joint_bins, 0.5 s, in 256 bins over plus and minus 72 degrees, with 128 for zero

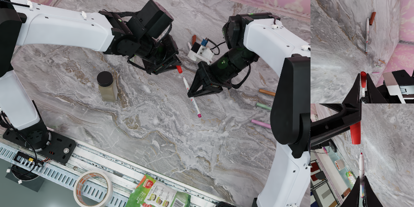R joints 27 119 89 -72 -39 -16, 261 -50 86, -43 49 -76, 47 -60 -65, 9. L joints -36 98 59 -12 10 -79, 332 25 89, 39 -51 -77, 49 -59 64, 12. Camera -84 -78 703, 40 16 -90, 38 -93 0

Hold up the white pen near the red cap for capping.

129 131 134 127 128 129 0 128 129 128 129 128 128 0
